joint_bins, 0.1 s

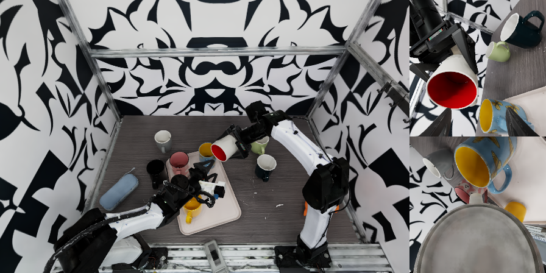R joints 24 110 105 -63 -45 69, 352 -22 228, -4 76 -64, -60 -53 -60, 85. L joints -45 72 24 42 -2 69, 274 29 198, 71 -69 -12, -34 -18 -92, 67. Camera -119 64 893, 62 -1 -78, -1 -100 0

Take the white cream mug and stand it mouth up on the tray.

128 128 128 128 128 128 170 128 128 129 127 128 128 184
